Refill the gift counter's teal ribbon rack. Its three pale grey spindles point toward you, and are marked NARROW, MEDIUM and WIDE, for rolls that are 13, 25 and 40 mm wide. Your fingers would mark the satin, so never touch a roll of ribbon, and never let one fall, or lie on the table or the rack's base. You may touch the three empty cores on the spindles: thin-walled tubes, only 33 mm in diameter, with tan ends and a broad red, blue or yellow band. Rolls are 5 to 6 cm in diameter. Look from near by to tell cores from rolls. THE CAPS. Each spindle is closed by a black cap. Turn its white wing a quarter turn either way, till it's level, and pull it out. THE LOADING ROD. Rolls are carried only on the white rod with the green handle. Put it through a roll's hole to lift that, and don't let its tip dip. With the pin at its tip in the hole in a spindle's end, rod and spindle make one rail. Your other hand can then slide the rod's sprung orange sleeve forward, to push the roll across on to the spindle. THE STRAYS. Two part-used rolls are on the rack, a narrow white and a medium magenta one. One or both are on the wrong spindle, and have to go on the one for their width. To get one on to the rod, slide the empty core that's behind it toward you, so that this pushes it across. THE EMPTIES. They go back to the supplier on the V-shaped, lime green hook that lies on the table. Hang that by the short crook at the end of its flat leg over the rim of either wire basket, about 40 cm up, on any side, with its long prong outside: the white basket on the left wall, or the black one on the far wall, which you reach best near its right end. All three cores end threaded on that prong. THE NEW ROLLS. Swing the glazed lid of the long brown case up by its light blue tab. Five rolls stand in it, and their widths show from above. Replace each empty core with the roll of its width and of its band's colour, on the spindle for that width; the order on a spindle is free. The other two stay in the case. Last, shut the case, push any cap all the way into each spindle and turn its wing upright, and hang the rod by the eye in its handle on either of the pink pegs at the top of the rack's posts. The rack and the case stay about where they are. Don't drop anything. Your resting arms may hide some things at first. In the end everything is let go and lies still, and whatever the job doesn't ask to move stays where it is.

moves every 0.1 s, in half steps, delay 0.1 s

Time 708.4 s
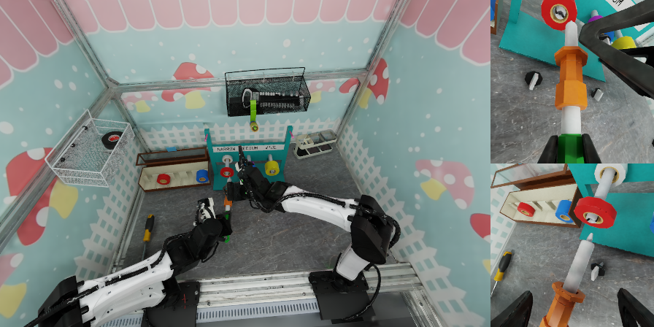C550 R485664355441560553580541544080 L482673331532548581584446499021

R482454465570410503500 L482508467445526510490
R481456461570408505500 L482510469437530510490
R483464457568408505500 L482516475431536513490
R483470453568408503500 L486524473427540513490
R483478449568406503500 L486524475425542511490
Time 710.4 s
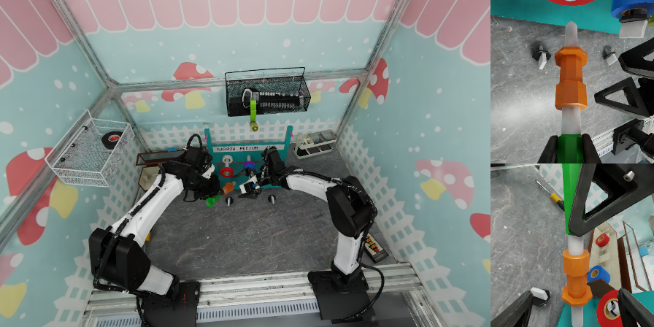C550 R489669357407536488467437570080 L476663348545587519588453505021

R499498462482486501500 L496512466484500501490
R498498470486490501500 L496510476488500501490
R499498482490494499500 L497508484492500501490
R497498490494496500500 L499506490
R496498494 L498504494
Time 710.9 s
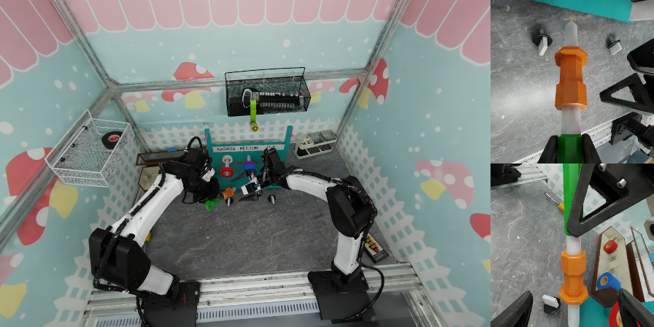C550 R489669353408534481463443573080 L475664344545588513588454508021

R496500498 L498504498
R498504498
R500504500
hold
hold
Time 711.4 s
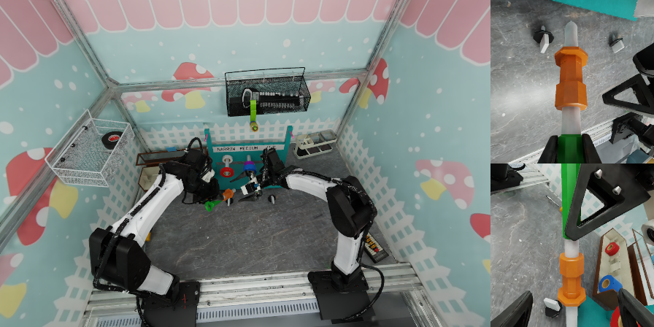C550 R489668352408534479462444573080 L475665343545589512589454508021

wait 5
R486506501
R472510500502504500500
R456516497
R450518495
R452520497500506500500
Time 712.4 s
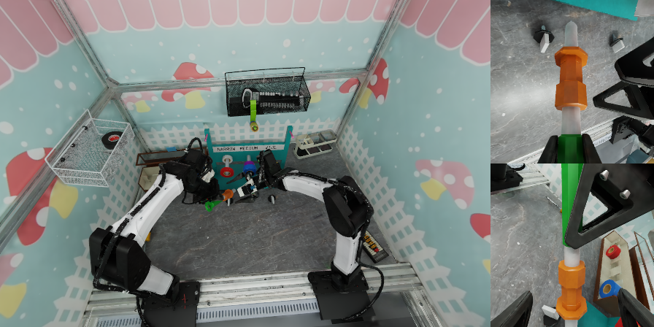C550 R484670351408534478462443573080 L475665343545589512589454509021

R454522499498506500500
R464520502
R472516502
R483506507
R491500509
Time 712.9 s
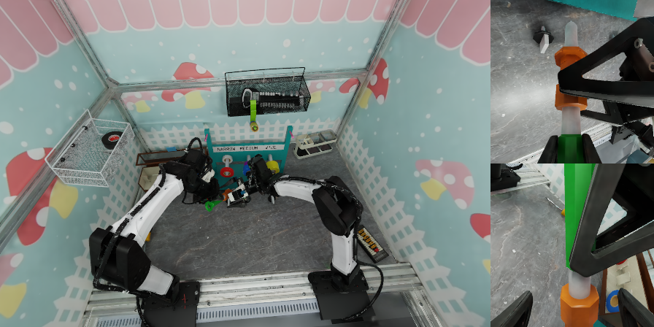C550 R477674348409534478461444573080 L475665343545589512589454508021

R497502510
R499504508
R500504506
R500504506
R500504504
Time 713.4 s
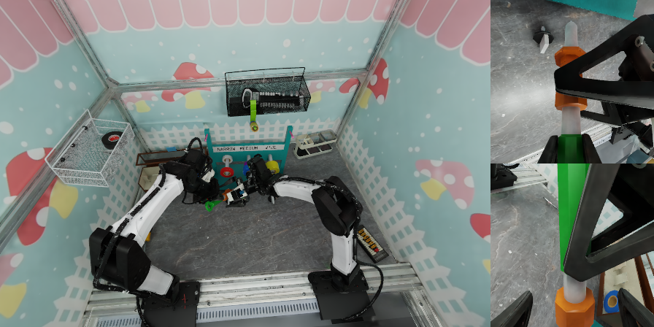C550 R476673349408533479463443573080 L475665343545589512589454508021

R500504504
hold
hold
hold
R500500500500498500460
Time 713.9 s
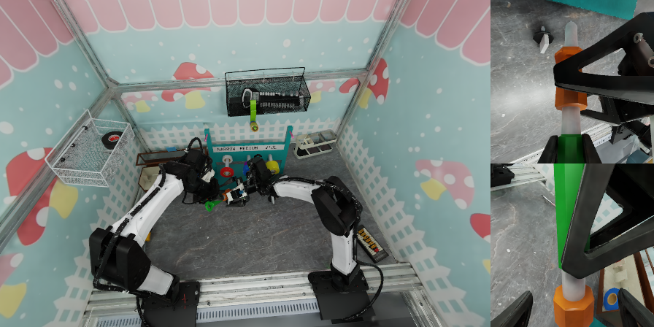C550 R476674349408534480464443574080 L475665343545589512589454508021

R500500498500498500460
R500500498500498500460
R500498498500498500460
R500496498500498500469
R502498498500498500470
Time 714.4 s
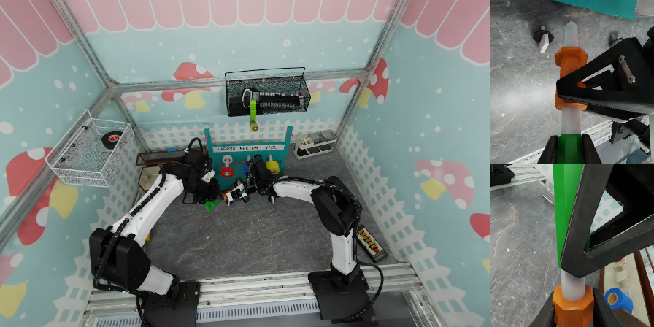C550 R476674349408534480464443574031 L475665343545589512588454508021

R502498498500498500470
R500498498500498500470
hold
hold
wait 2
L500500500502500500530
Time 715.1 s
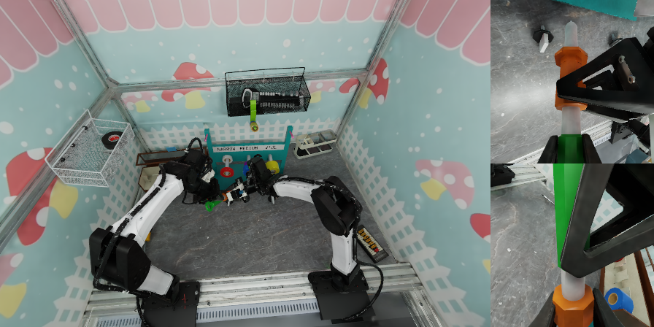C550 R476674349408534480463444574031 L475665343545589512588454509021

L500500500502500500530
L498500500502500500526
R498484502504500506490 L496508496
R496474504505500508490 L496514494492500503500
R496474504505500508490 L498514494492500503500
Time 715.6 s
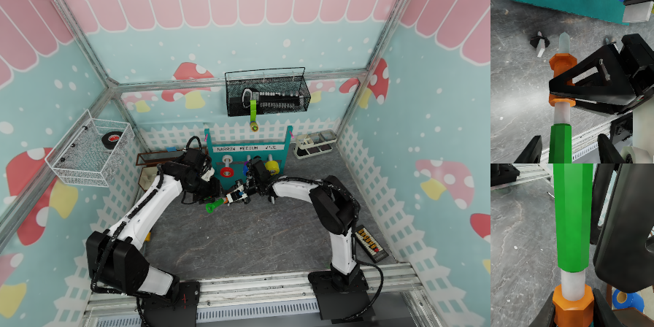C550 R476677349409537479461447575031 L476663344546587515588453507050

R496474504506500506490 L487498487490500505500
R498478502504500506490 L475480480490502505500
R498480502 L465456488494502506500
R500482500 L456436499502502504500
R500484498 L446450524509500509500
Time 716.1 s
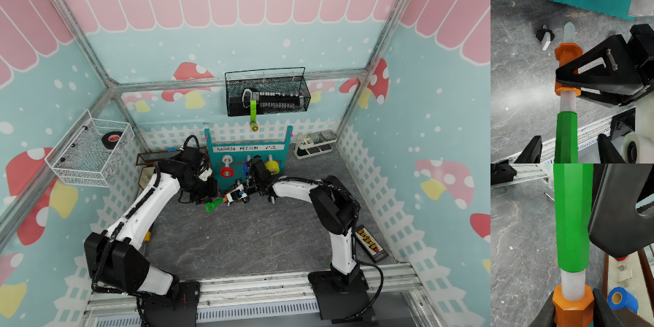C550 R476676349409535480462445574031 L473661342545589512589454509050

R502486498 L439474544515500513500
R512474501502502504490 L423498577523498522500
R522462501504502504490 L407508604528496528500
R534464502500512504490 L395508627538494533500
R544474503496520504490 L390502639544494533500
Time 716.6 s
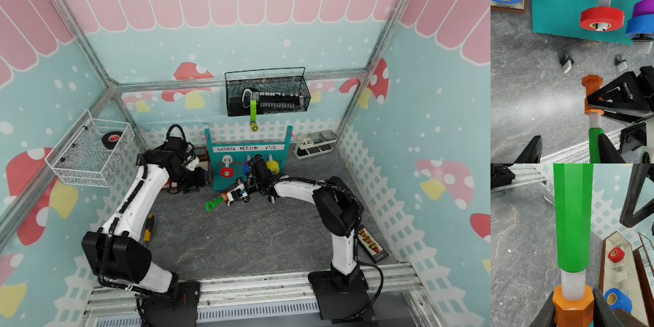C550 R477672349408533481464443574031 L459656353536590524592461508050

R564486502488536501490 L386498645546494535500
R576488507486548501490 L386494649548494535500
R599478517484566505490 L383492652550492537500
R615466526483578511490 L384492650550492537500
R627462545483588519490 L383488652550492537500
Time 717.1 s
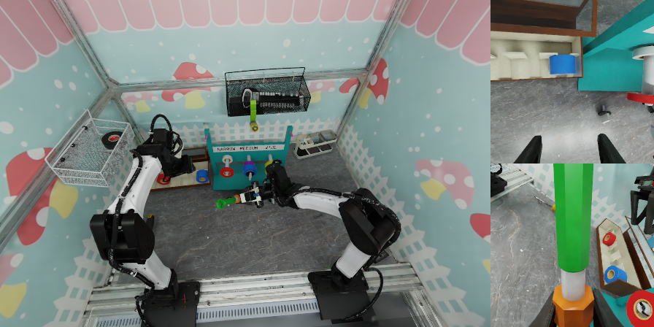C550 R490669344405532495478449583031 L440659375519588543597476508050

R632462559482592525490 L381484654550492537500
R633468577482592533490 L388482645548492535500
R635474585483590537490 L393480635546490533500
R628478593487584541490 L410478614540492529500
R624478595491580543490 L421476601536494525500
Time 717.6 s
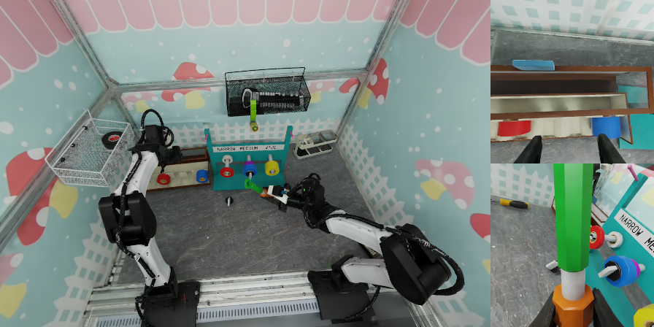C550 R516664348410523538528462588031 L420663398500579562599492510050

R616474598499572548490 L441474578529496520500
R614470598505568548490 L454476561523496516500
R607474601509562549490 L469476544517496511500
R605482601509560547490 L478478533513498509500
R598488595511554543490 L480480525512498507500
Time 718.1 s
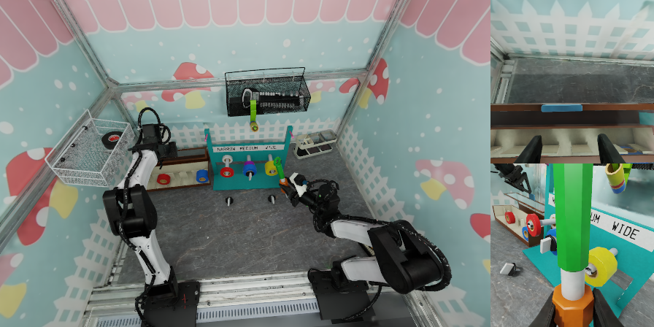C550 R538666364431508572570486569031 L411663409492571570599499512050

R592488586511552539490 L482482523510498507500
R575484577514544531490 L483482521510498507500
R563478574516540525490 L483484521510498507500
R539470573519532517490 L485486517508498505500
R523468572517526509490 L489492511
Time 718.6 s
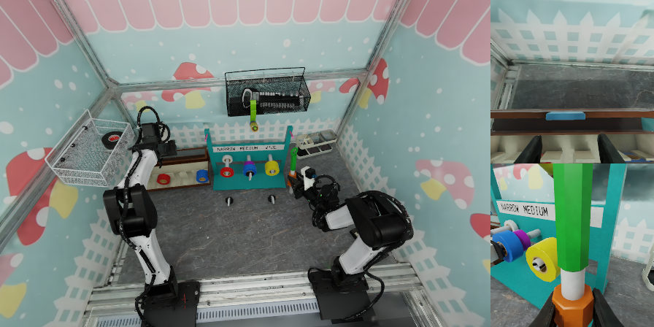C550 R549671377447501585585503553031 L409662411490568573599501512050

R516472561516520505490 L496496506
R515478551514518503490
R516492535510518501490
R518498525508518499490
R519496521508518499490
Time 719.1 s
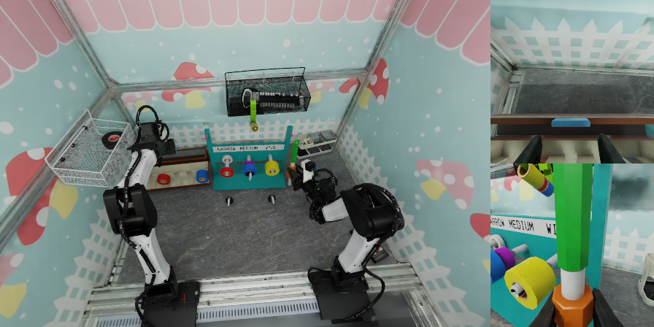C550 R549667385450495586586504550031 L408661412489567574599502513050

R517496519508516499490
R517496519508516499490
R517496519508516499490
R515494517508514499490
R513492513508512499490
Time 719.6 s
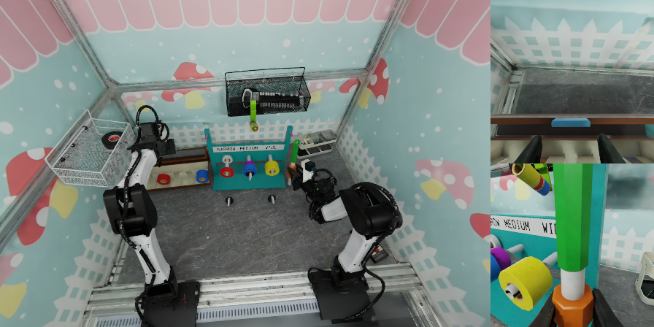C550 R550668386452495588588504548031 L408661412489567574599502513050

R511490509506508498490
R506492504504504498490
hold
hold
hold
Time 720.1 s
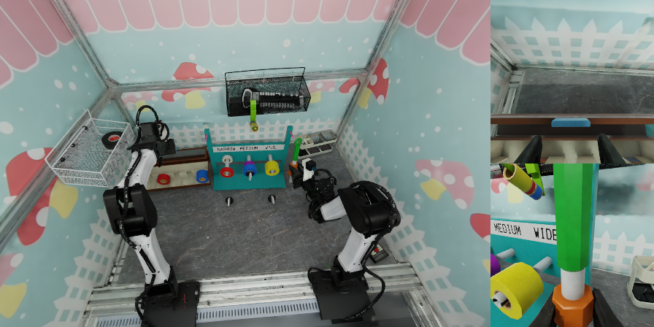C550 R551667387456493590590502544031 L408661412489567574599502513050

hold
R498502506 L501512508500500500521
R493504512 L499524518500500500521
R491504517 L498536526500500500511
R489510517498500500490 L496542532
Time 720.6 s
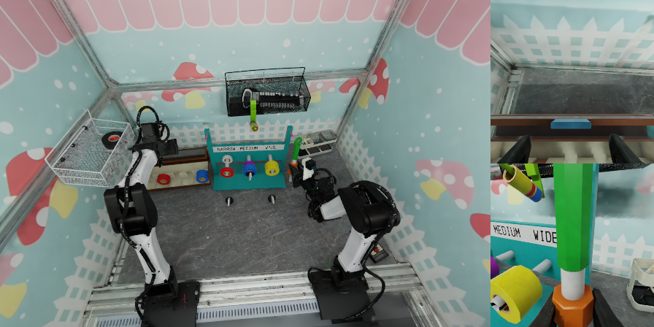C550 R551666389456491590590502544031 L408663413489567573599502513070

R489512515 L496530530
R489512513 L496516528
R493508510 L499498520508500501500
R498510506 L499488516508500501500
R500514502 L499486512506500500500
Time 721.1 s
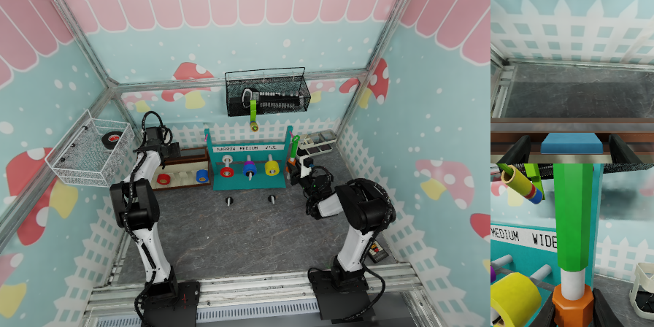C550 R549665391456490589590501544031 L407671416489569572599502513070

R500516502 L499488510
R500514502 L501490508
R500514502 L501492508
R500514502 L500494506
R500512500 L500496504
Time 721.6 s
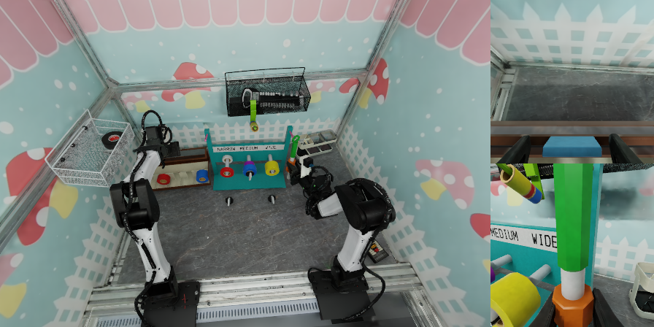C550 R549666391456490589590501544031 L407670417489568573599502513070

R500508500
R500504500
hold
hold
hold
